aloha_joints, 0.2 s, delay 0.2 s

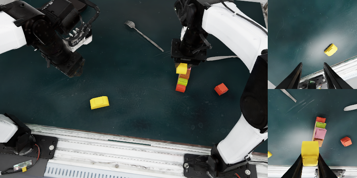R joints 23 100 82 -69 0 23, 301 -172 113, 4 2 -100, 1 -100 -2, 31. L joints -30 78 64 -65 0 0, 230 175 134, 16 -9 -98, -49 -87 0, 54. Camera -106 -56 700, 45 5 -89, 12 -99 1
[-0.520, 1.365, 1.118, -1.131, -0.007, -0.004, 0.58, 0.406, 1.748, 1.426, -1.211, -0.005, 0.406, 0.33]

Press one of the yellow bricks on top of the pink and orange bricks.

[-0.520, 1.365, 1.118, -1.131, -0.007, -0.004, 0.57, 0.341, 1.818, 1.410, -1.164, -0.001, 0.506, 0.00]
